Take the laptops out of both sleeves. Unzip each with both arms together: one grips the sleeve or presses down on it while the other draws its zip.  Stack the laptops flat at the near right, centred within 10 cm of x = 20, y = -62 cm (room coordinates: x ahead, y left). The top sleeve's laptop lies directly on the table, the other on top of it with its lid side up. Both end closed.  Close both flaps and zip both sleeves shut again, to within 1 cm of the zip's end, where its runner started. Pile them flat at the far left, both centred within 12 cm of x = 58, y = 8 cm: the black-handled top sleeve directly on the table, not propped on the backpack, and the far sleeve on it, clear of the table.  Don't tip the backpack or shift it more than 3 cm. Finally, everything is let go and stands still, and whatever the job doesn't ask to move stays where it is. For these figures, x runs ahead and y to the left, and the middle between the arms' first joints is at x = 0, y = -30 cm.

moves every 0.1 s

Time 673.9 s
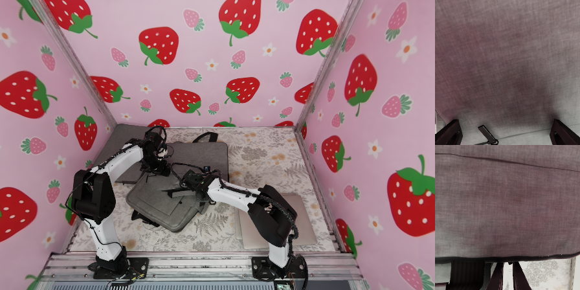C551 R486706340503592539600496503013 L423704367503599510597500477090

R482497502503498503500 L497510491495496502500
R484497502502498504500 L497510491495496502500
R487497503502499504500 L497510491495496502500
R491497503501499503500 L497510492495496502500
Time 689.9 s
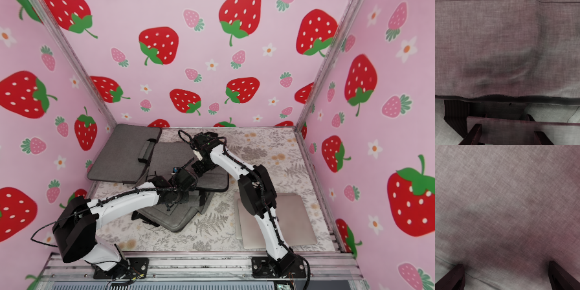C551 R480702371483596523581501559089 L452704337496593537600502506043

R504515494496500497500 L500513503
R504515494496500497500 L499514503
R504515494496500497500 L500512502498501502500
R504515494496500497500 L500509502
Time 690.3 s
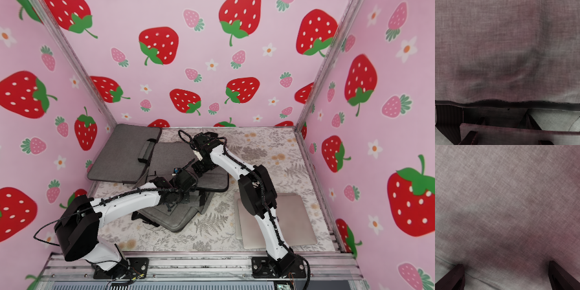C551 R480703371483596523581501559089 L452707337496593537600502506043

R504515494495500497500 L500507502
R504515494495500497500 L499506502
R504514494495500497500 L499506501
R504514494495500497500 L499505501
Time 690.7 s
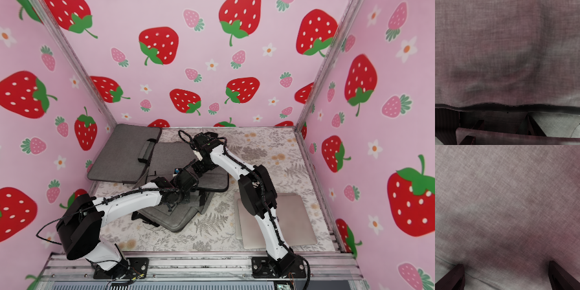C551 R480703371483596523581501559089 L452708338495593536600503505043

R504514494495500497500 L499503501
R504514494495500497500
R503514494495500497500
R503515493495500497500
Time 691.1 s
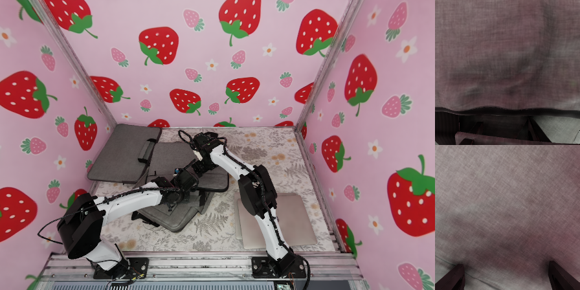C551 R480703371482596523581501559089 L452708338495593536600504505043

R503515494495500497500
R504515494495500497500
R504514494495500497500
R504515494495500497500 L501499501500500500483
R504515494495500497500 L501498502500500500483
R503515493495500497500 L501497502500500499491
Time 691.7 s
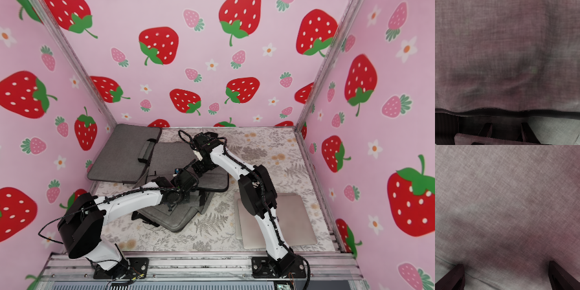C551 R480703371482596523581501559089 L452709338495593536600504505026

R503515493495499497500 L501497502
R503515493495499497500 L501496501
R504514494495500497500 L502496501
R504515494495500497500 L502496501
R504515494495500497500 L502496501
R503515494495500497500 L502496501
R503515493495499497500 L501496501
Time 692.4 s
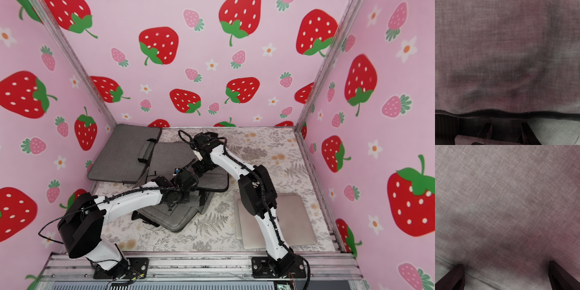C551 R480703371482596523581501559089 L452709338495593535600503505026

R503514494495500497500 L501497501
R504515494495500497500 L501497500
R504515494495500497500 L500498500
R504514494495500497500 L500498500
R503515493495499497500
R503515493495499497500
R503514493495499497500
R504514494495500497500
R504514494495500497500 L500499500500500500483
